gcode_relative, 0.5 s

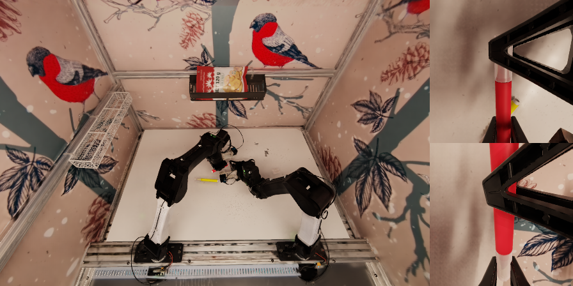R 403 -30 81, 82 45 -36, 33 15 93, 14. L 370 41 87, 6 -14 -99, -88 -48 2, 14. Camera -118 64 881, 64 0 -77, -1 -100 0

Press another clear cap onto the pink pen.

T1 G91 G1 X7.9 Y-15.4 Z-1.2 A0.0 B-0.1 C-3.6 S0.0
T2 G91 G1 X-6.1 Y10.5 Z0.1 A2.3 B1.0 C0.0 S26.5
